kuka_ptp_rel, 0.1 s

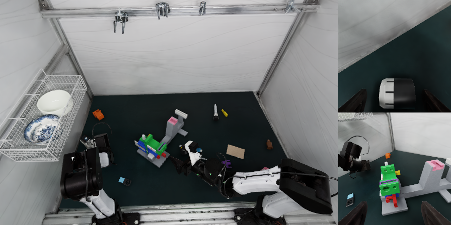R joints 62 84 25 52 17 10, 232 31 166, 70 71 -13, 69 -71 -14, 77. L joints 12 96 31 20 -32 -26, 328 471 30, 47 65 -60, 80 -60 -3, 81. Camera -129 82 875, 64 -2 -77, -4 -100 -1

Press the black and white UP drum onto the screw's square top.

R: GRIP(78.5)
L: PTP_REL {A1 0.05, A2 0.01, A3 0.02, A4 0.06, A5 0.05, A6 0.06}
L: GRIP(81.7)
